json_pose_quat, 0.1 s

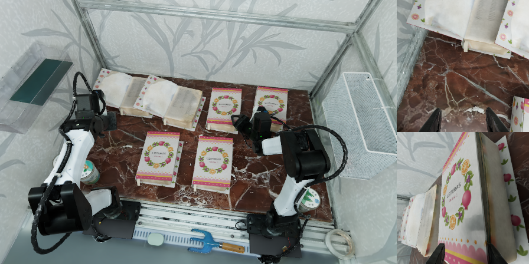R 430 -151 82, 75 49 -43, -6 -60 -80, 44. L 300 370 183, 64 15 -76, 22 -98 0, 45. Camera -183 -19 918, 54 3 -84, 9 -100 2
{"right": {"position": [0.430, -0.151, 0.082], "rotation": [0.393, -0.820, 0.209, -0.359], "gripper": 0.044}, "left": {"position": [0.300, 0.370, 0.183], "rotation": [0.040, -0.931, -0.103, -0.347], "gripper": 0.045}}

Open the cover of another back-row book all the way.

{"right": {"position": [0.429, -0.149, 0.085], "rotation": [0.398, -0.819, 0.204, -0.360]}, "left": {"position": [0.300, 0.370, 0.184], "rotation": [0.040, -0.932, -0.102, -0.347], "gripper": 0.044}}
